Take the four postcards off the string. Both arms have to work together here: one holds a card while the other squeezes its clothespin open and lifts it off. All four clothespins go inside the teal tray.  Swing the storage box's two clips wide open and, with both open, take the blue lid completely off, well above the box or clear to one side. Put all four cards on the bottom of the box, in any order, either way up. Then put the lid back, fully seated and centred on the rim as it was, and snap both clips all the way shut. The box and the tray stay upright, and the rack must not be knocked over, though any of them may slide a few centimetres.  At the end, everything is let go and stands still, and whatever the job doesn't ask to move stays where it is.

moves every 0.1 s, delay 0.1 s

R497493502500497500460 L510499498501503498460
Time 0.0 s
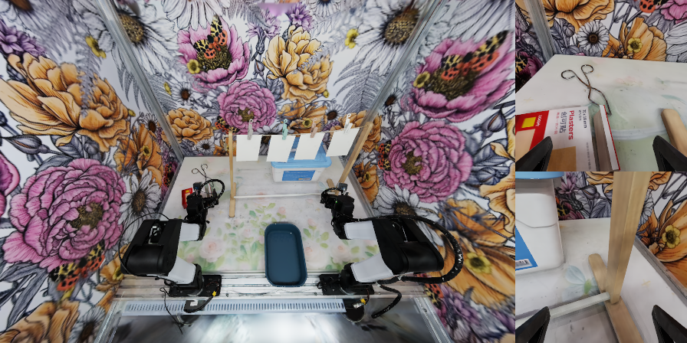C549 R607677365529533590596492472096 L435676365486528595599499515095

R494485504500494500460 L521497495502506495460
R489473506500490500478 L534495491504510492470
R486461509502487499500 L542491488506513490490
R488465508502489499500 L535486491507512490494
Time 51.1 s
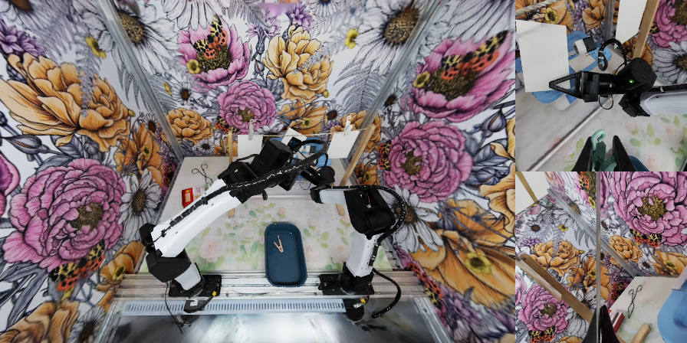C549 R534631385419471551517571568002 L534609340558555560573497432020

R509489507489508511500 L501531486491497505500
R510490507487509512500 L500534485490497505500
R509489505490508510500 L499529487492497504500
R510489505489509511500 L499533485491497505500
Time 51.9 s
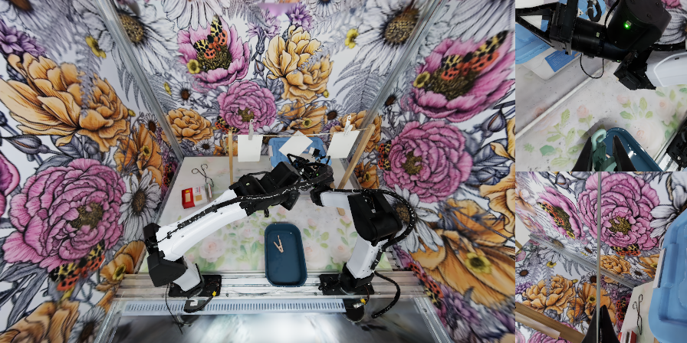C549 R539632391436475573513589543002 L535627329551570549574492434020

R510491503491508511500 L499530485492498505500
R511490503490509512500 L499533484491498505500
R512490504489510513500 L500537482490498506500
R510490502491508511500 L501530484491498505500
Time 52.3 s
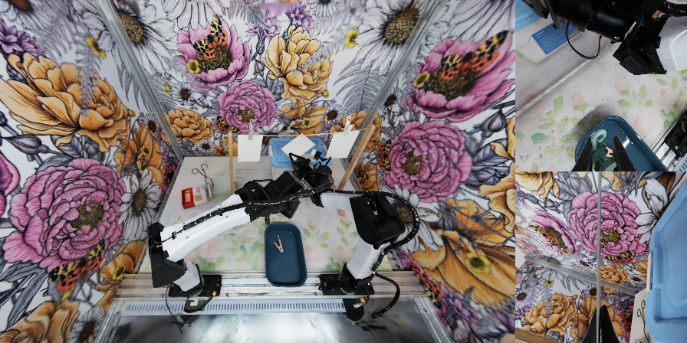C549 R542633393446479581508595530002 L535636324547577544576491435020

R510491502491509512500 L502532481490498505500
R512492502490510513500 L501537480489498505500
R510492501492509511500 L500537483490498506500
R511491501491510512500 L502540481490498506500
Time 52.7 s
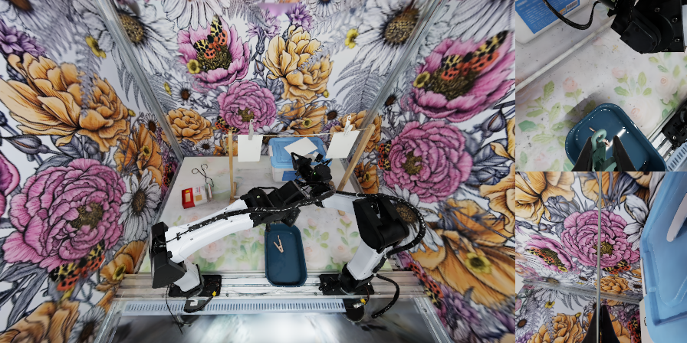C549 R545634395456485589501598518002 L534644318543582537576489436020

R513491501490511513500 L504539481489498506500
R511490500492509512500 L503538483490498506500
R512489500493510513500 L504542482489498507500
R512488500492512514500 L503546481489498507500
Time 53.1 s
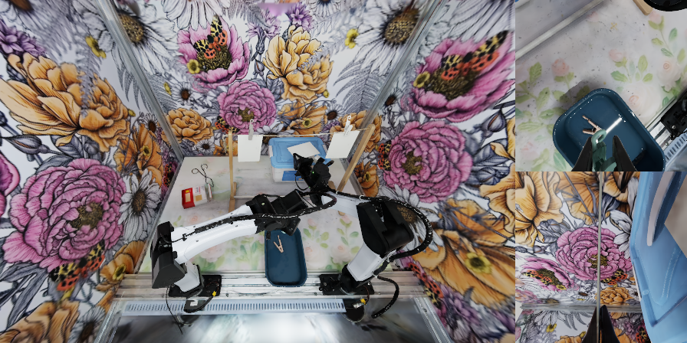C549 R549636395467493594494600506002 L534652312540586531577487438020

R509487500494510512500 L504542483490498507500
R510484500494511513500 L504545481489498507500
R512482500495512514500 L504546480489498507500
R511481500496511513500 L503543482490498507500
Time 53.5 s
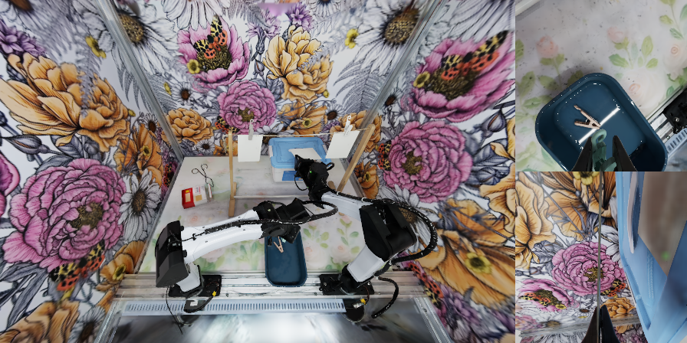C549 R552639395479501598485599495002 L535662306535591523578485440020

R511482499496512513500 L502546481490498507500
R511484499495513514500 L503547480489498507500
R510484499496512513500 L502544481490498507500
R508486499498509511500 L501544484492498506500
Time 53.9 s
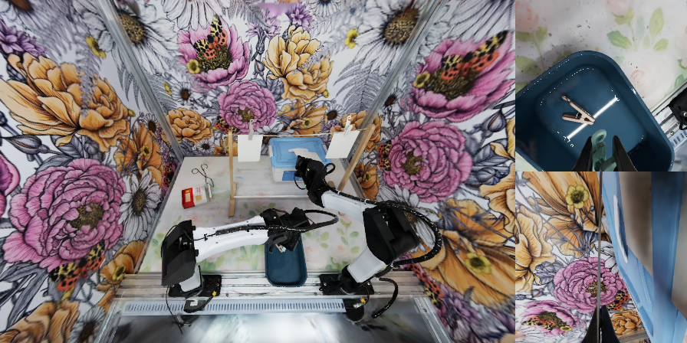C549 R555640395491509599474596489002 L535672300530594515579484441020

R507488499500507509500 L501541488494498505500
R505488499501506508500 L500538491495498504500
R503487499502504507500 L501535493495498504500
R501485500503503506500 L501528495496499504500
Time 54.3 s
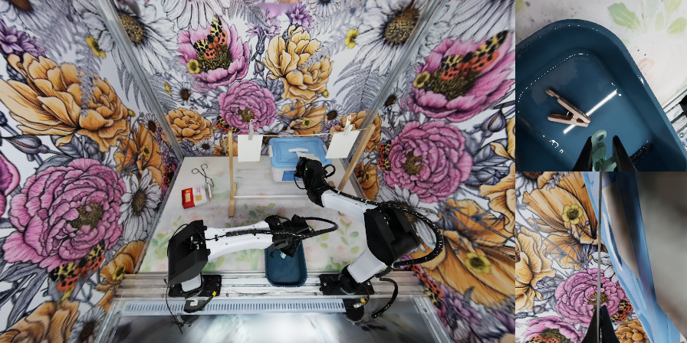C549 R557642394499514599468594486002 L535681297528596511580483443020

R500485500504501505500 L500525497497499504500
R498486501504500504500 L499524497498499504500
R497487501504500503500 L497526497498499504500
R497488501504500503500 L497526497498499504500
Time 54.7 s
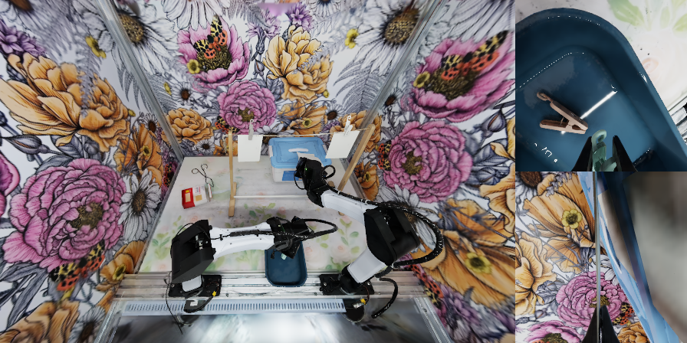C549 R558643394501515599465593486002 L536685296528595510580482443020

R497490501504499502500 L497526497498499504500
R497491501504499502500 L498525497498499504500
R497492501504499502500 L498523497498499504500
R497492501504499502500 L497521497498500505500
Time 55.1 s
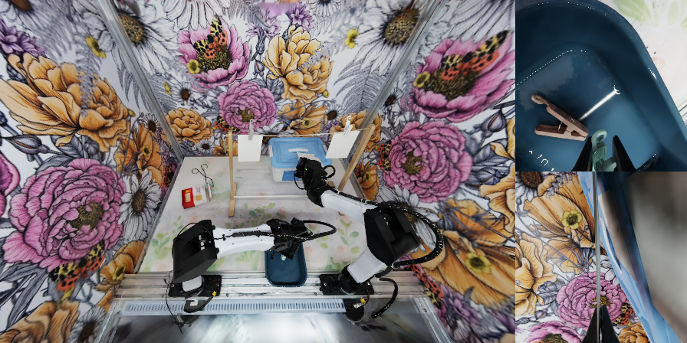C549 R558643394501515599465593487002 L536688296528595510580482443020

R497492501504499502500 L496518497498500505500
R497492501504499502500 L496517497498500505500
R497492501504499502500 L496516497498500505500
R497494501504499502500 L495516497498500505500
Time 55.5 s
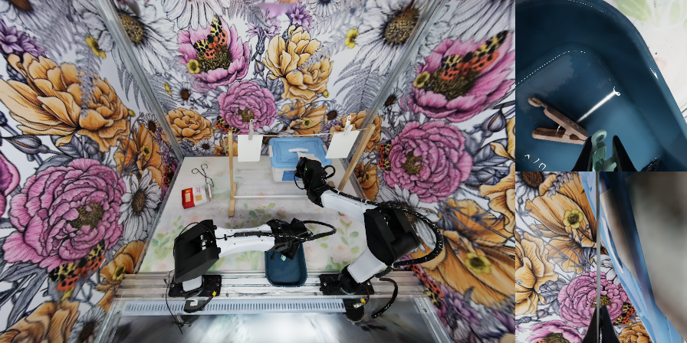C549 R558642394501513599465593488002 L536689296528595510580482443020

R497496500 L496514497498500504500
R498499500 L497508498
L498503499
R499502500 L499501499
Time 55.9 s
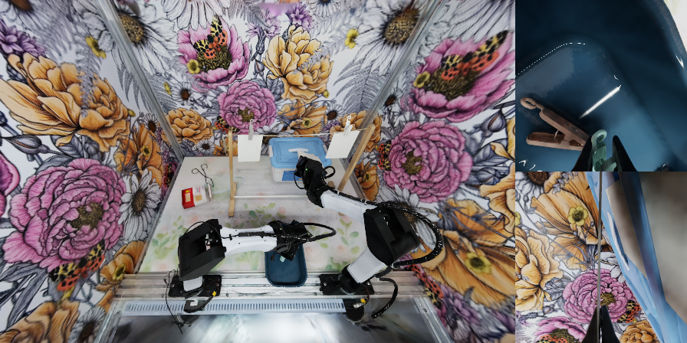C549 R557640394500510599463593491002 L535692296525596508581484443020

R499503500
R499503500
R499502501
R499502501
R499502501
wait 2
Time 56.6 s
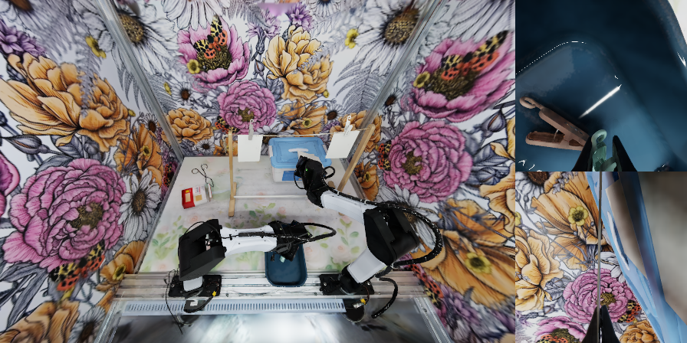C549 R557640394500510599463593491002 L535692296525597508581484444020

hold
hold
hold
R500500500499500500540 L499501500500500500534
R500500500499500500540 L499501500500500500534
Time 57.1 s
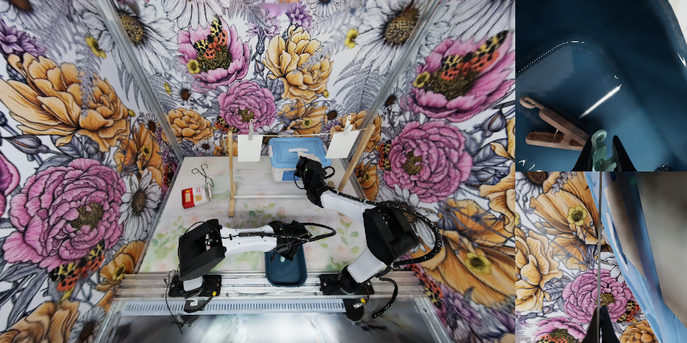C549 R557641394500510599463593491010 L535692296525597508581484444027

R500499500499500500536 L499500500500500500520
R500499500500500500514
R500498500500500500507
R500497500
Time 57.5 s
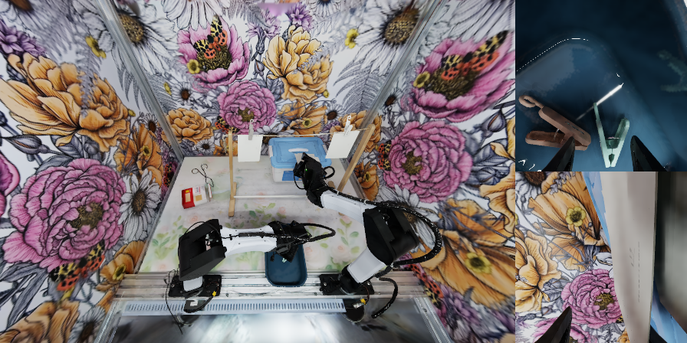C549 R557641394500511599463592490054 L535693295524597508581484444054

R500497500
R500497500
R500496500
R500496500
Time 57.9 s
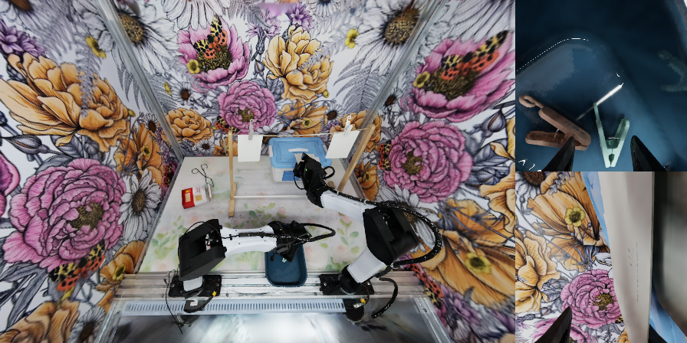C549 R557642394500512599464593489054 L535693295524597508581484444054

R491491501 L500487500
R482487501502501500500 L498475499
R472483499 L498461500501500498500
R470486498499502498500 L499447502502501496500
R479493499497504496500 L501447503502501494500
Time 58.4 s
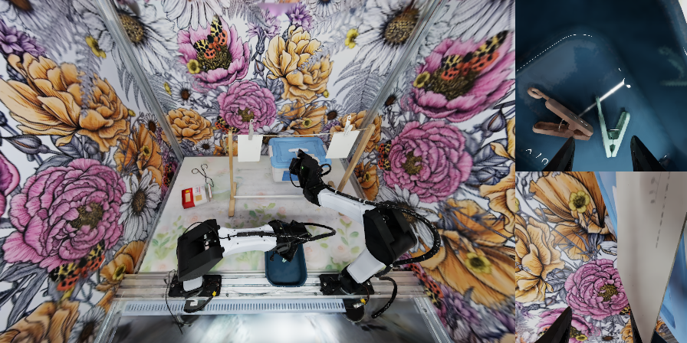C549 R549635394497508600463592491054 L534689295523597507581485444054

R493492494493506489500 L507453513505502490500
R506491488489508483500 L513463521507503487500
R514487482487509477500 L519469529509503483500
R519480475487508474500 L527468536511504479500
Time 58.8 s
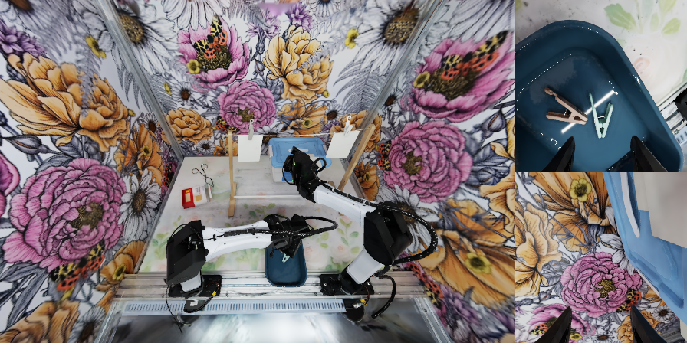C549 R544631393500513599470594487054 L535679298530595510580480443054

R524474471488508473500 L532466537513505475500
R527474470488508472500 L533467537514506475500
R528478470487507471500 L534468537514506475500
R528482469486507470500 L536465538515506474500
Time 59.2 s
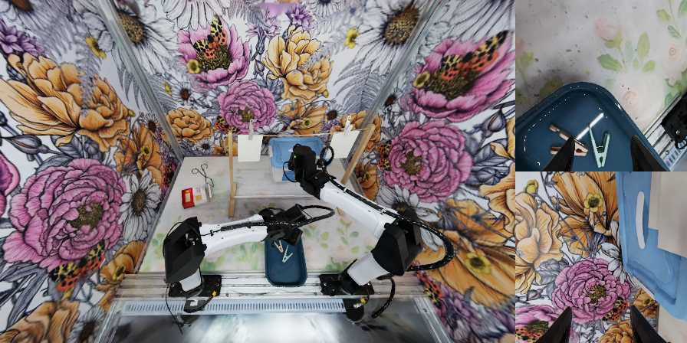C549 R547621386508521597489597480054 L542674308547587518574472439054

R528483468485507470500 L536465539515506474500
R529482468486507470500 L535467538515506474500
R530481467486507469500 L535468539515507475500
R531481466487507469500 L535471539515507476500
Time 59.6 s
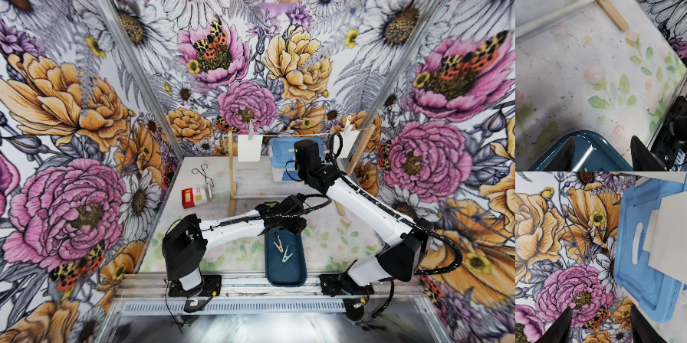C549 R552614379518529594511594469054 L550667319565572525565464434054

R531481466487507469500 L535470539516507476500
R531481466487507469500 L535465538517507475500
R532481468488507469500 L535458538518507474500
R531481469488508469500 L535453539519506473500
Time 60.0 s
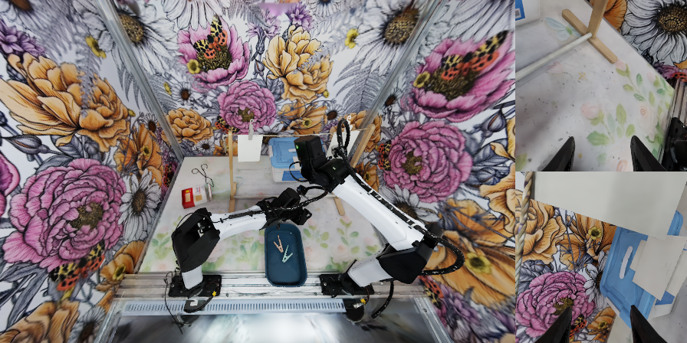C549 R558607371529532590532585459054 L558665330577557528556459428054

R530482473488508468500 L535446540520506472500
R529480476488508468500 L534443540520506472500
R527483483488508467500 L532442539521506472500
R524487488486508466500 L529443538521506473500
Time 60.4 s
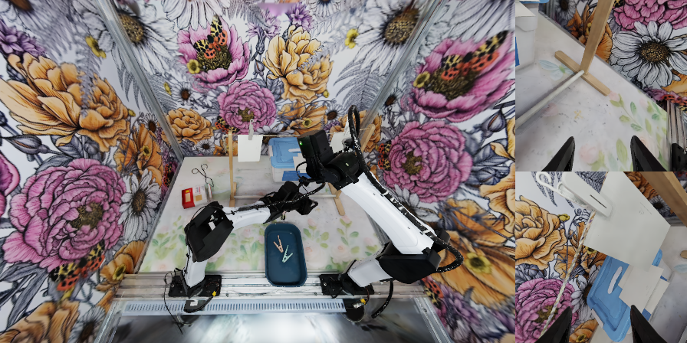C549 R564597364540530587548573452054 L567659341588537531545458421054

R521487493486508465500 L526445536521506473500
R520484496486509466500 L524445534521506473500
R520482499486509466500 L522446533522506473500
R521480501486510466500 L520446532522506472500
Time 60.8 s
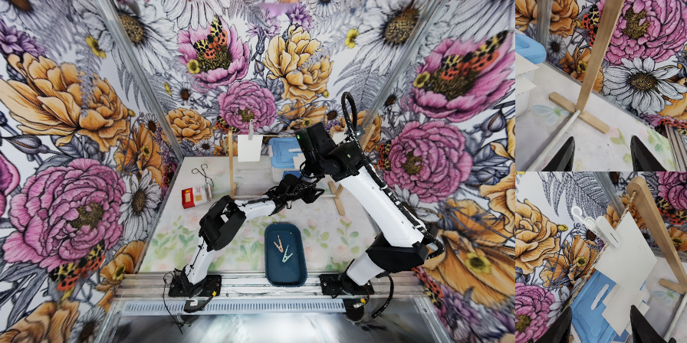C549 R568590363551526582562555444054 L576650353594513531533461414054

R522481502486510466500 L517448530521506472500
R522480504485511467500 L513450529521505472500
R523482505486512469500 L508454524519505474500
R522484506486512472500 L504458520518504476500
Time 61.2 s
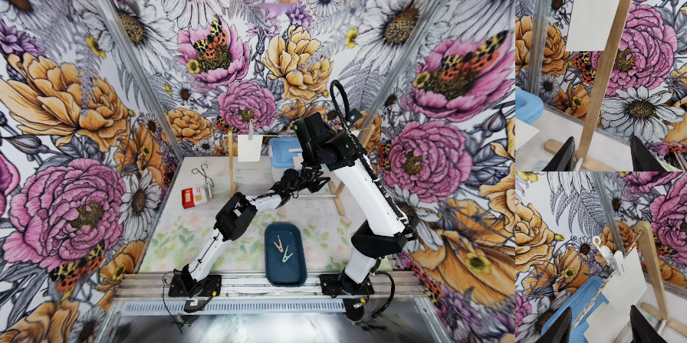C549 R572582365561519577569534436054 L583642365595486527522470407054

R520494504487510477500 L501464511513503483500
R518498504490508484500 L498470504510502488500
R515502503492506488500 L497475500507502493500
R514503505494505491500 L498477500506501494500
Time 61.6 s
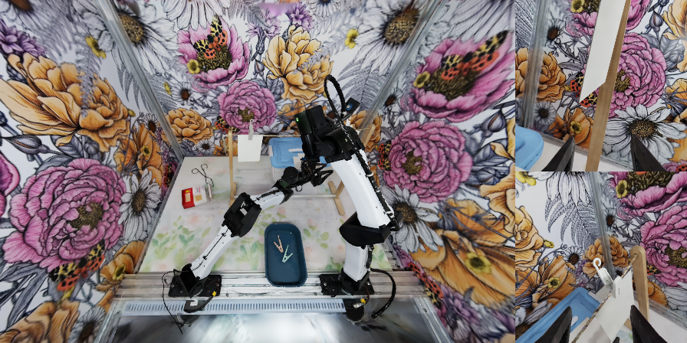C549 R576579367568515572569518430054 L586635369593471522516476404054

R512503506495505493500 L499482501505501495500
R514497503498504496500 L500488502503500496500
R513493499500504498500 L500494503502500497500
R508498500499503497500 L500496503
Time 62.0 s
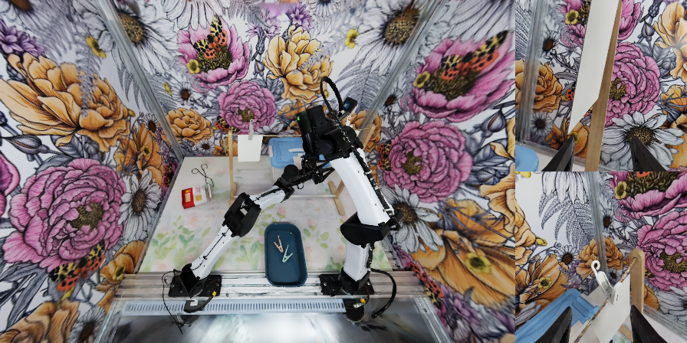C549 R578580369571514569569511428054 L586630369592467520514479403054

R506499499499502497500 L500497502
R504502500498502497500 L499497502
R505500499499502497500 L499497502
R507496497 L499497502
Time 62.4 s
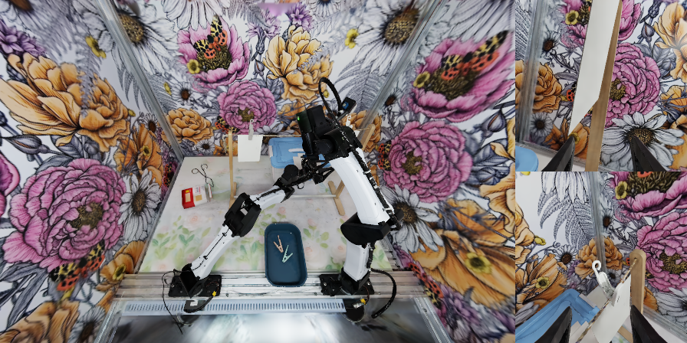C549 R578580370571514569569510428054 L586630369592467520513479403054

R507496497 L499497502
R506495496 L499497501
R505495496 L498497501
R503498497 L498497501
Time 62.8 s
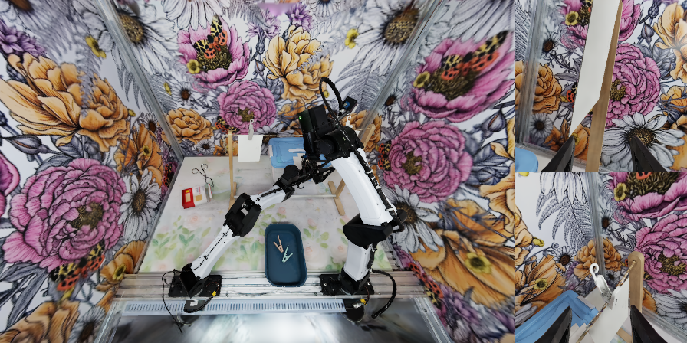C549 R579580370571514569568509427054 L587630369592466520513479403054

R501500498 L498497501
L498497501
L498498501
hold
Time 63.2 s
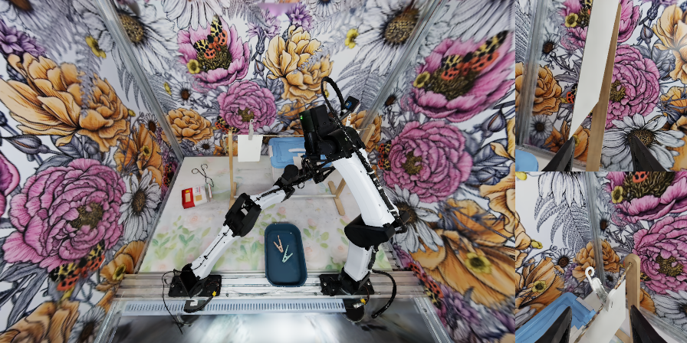C549 R580579369572513568567509427054 L586629369592465520513480403054

R499502501
R499502501
R499502501
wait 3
R503501504 L502496500500500500512
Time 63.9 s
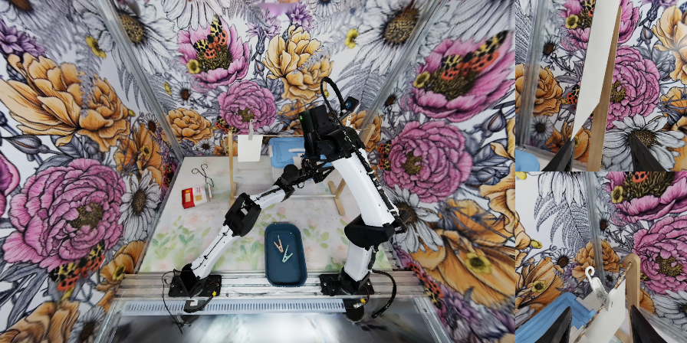C549 R580579369572513568567509427054 L586629369591465520513480403054

R506501507 L504491501500500500512
R511501510 L506486502500500500507
R513498511 L507487503
R511496510502499503500 L508493503498500503500
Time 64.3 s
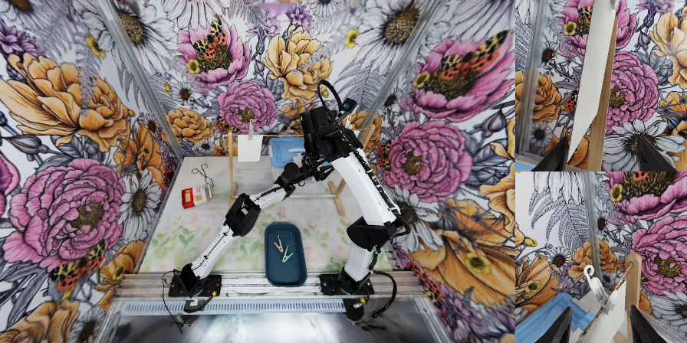C549 R582582371574513566566506425054 L586624369591462519513482402066

R507494510503498503500 L509500503497500504500
R502496508502497503500 L508507503496500505500
R502498508501497502500 L508508502496500504500
R503499508501497502500 L508506502497500504500
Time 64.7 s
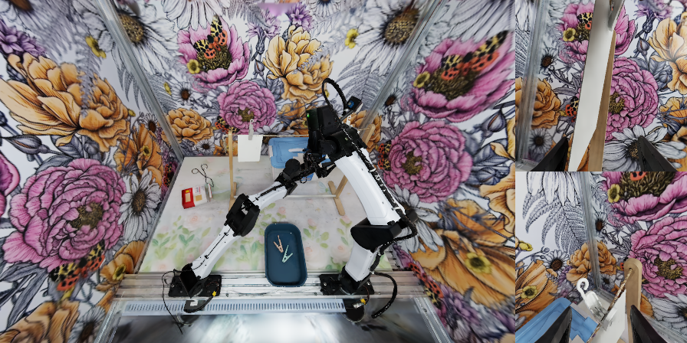C549 R586581373575512565565508424054 L587620370591462519513482402066

R505499508500497501500 L508502501498500503500
R505498507501497502500 L507499500498500503500
R503496505502496502500 L507501499498500503500
R501495503502496502500 L506504499498500503500
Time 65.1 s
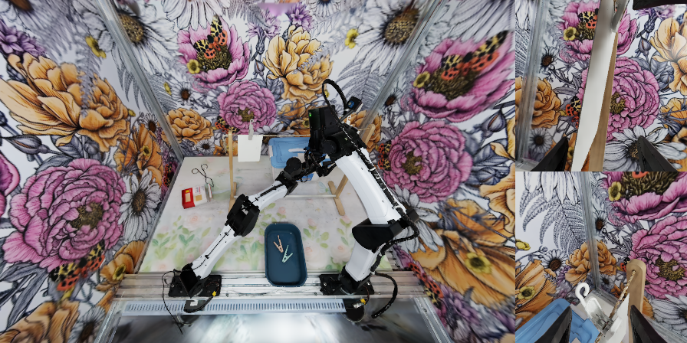C549 R588582375575513565565507424054 L588619371591463519513481403066

R500495502502496502500 L506506499498500503500
R499494502502497502500 L506507500498500503500
R499496502501497502500 L506507499498500502500
R499497502501497502500 L505506499
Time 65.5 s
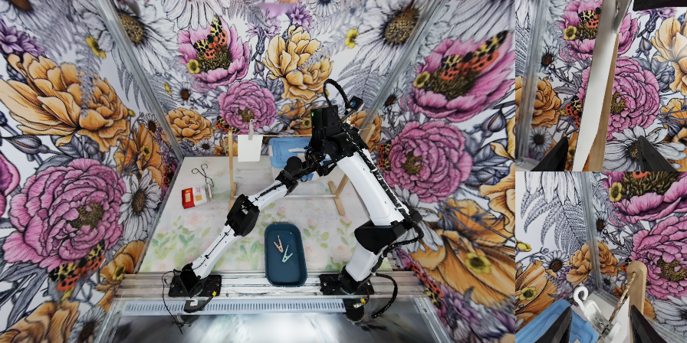C549 R588582376574513566566508425054 L588618371591464519513481403066

R499496502 L504506499
R499496500 L502504501
R500496499 L501503501
R500496499
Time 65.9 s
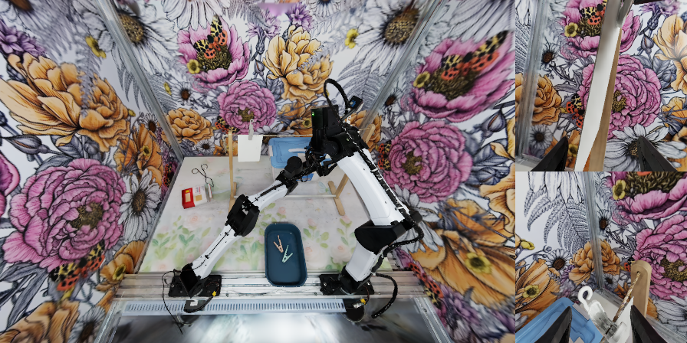C549 R588582376573514567567508426054 L588620371592465520513480403066

R501496498
R501497498
hold
hold
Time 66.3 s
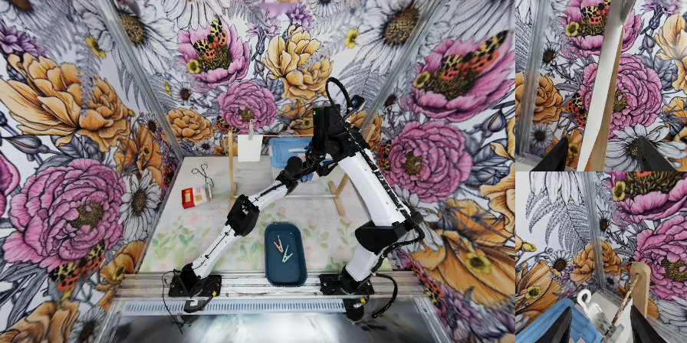C549 R588581376572513568567509427054 L588620372592465520514479403066

hold
R500501501499501499495 L501500499500500500495
R500501501499501499495 L500500499500500500495
R500501501499501499493 L500500499500500500493
R499504502498501499493 L500500500500500500493
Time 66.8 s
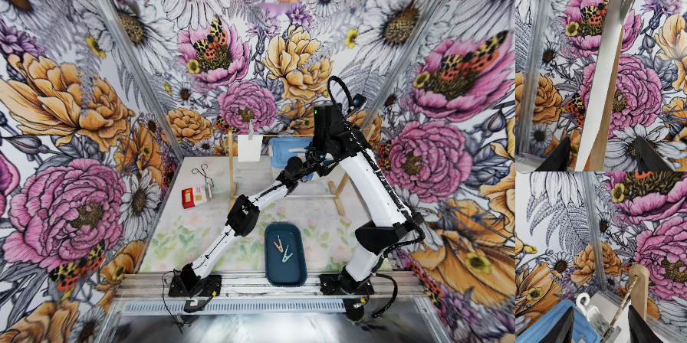C549 R588580376572513568567511427049 L589620371592465520514479403061

R499506502498501499493 L500500500500500500493
R499506502498501499495 L500500500500500500493
R498507504 L500500500500500500493
R498507504 L500500500500500500493
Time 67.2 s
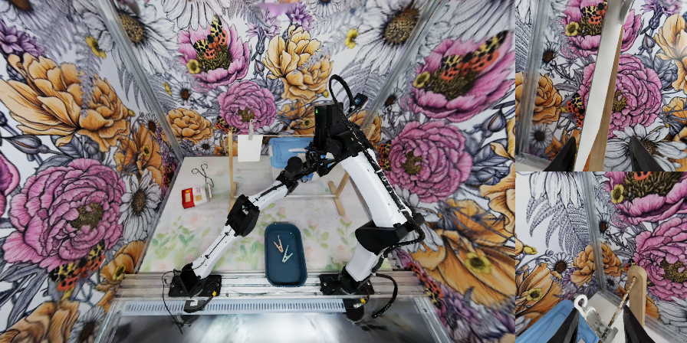C549 R588580375572513568567510427040 L589620371592465520514479403050

R498506503 L500500500500500500493
R499503501 L500500500500500500493
L500500500500500500493
L500500500500500500493
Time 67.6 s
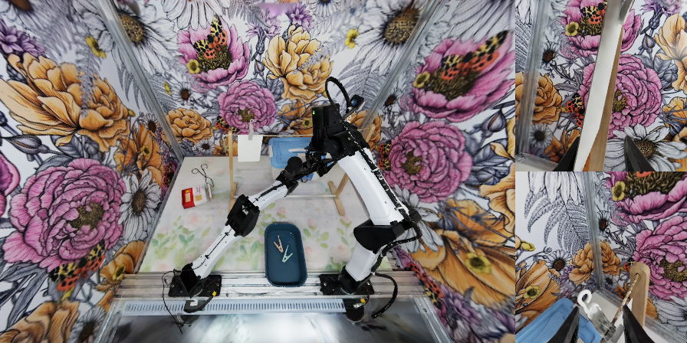C549 R588581376573514567567508426040 L589620371592465520514479403040

L500500500500500500493
L500500500500500500493
L500500500500500500493
L500500500500500500493
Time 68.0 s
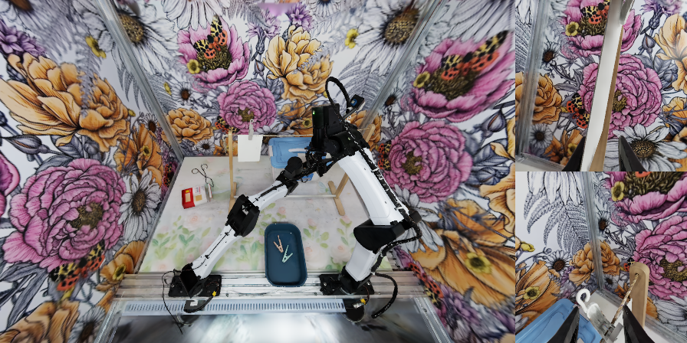C549 R588581376573513567567509426040 L589620371592465520514479403029

L500500500500500500493
L500500500500500500493
L500500500500500500493
L500500500500500500493
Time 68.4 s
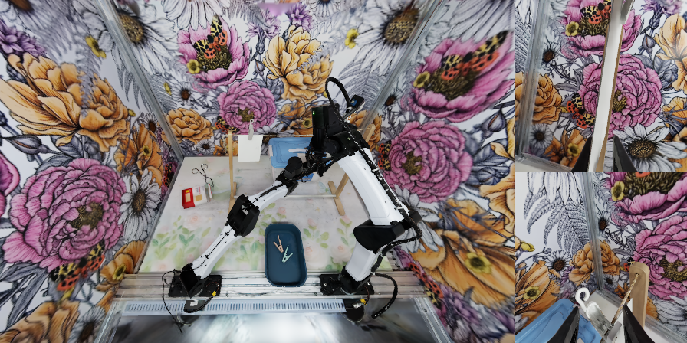C549 R588581376573514567567509426040 L589620371592465520514479403019

L500500500500500500493
L500500500500500500494
L500500500500500500495
R501498500 L500500500500500500495
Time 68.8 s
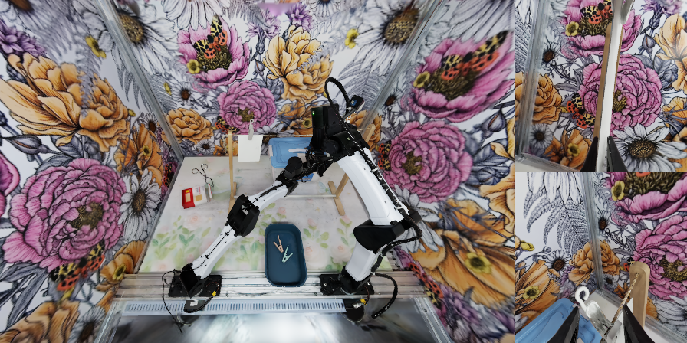C549 R588582376573514567567508426040 L589620371592465520514479403008

R501498500 L500500500500500500495
hold
hold
hold
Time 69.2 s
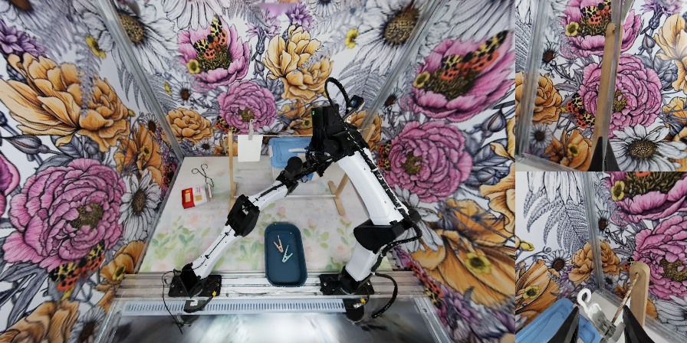C549 R588582376573514567567508426040 L589620371591465520514479403002

hold
L500500500500500500507
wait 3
R500499500501499500495
R500499499501499500495
R500499499500499500493
R499499499500499500493
R499499499500499500493
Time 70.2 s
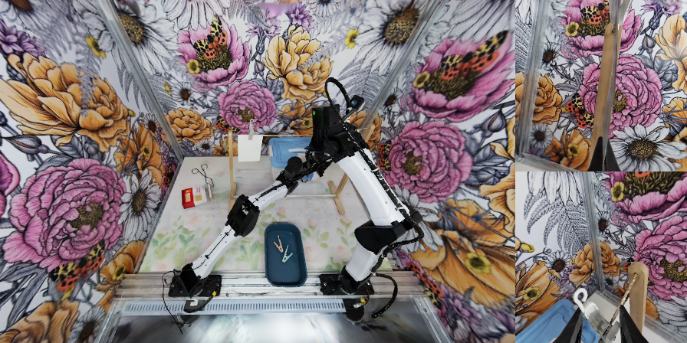C549 R588581376573513567567509426033 L589620371591465521514479403002

R500499499500499500493
R500499500500500500493
R500500500500500500493
R499500500500500500493
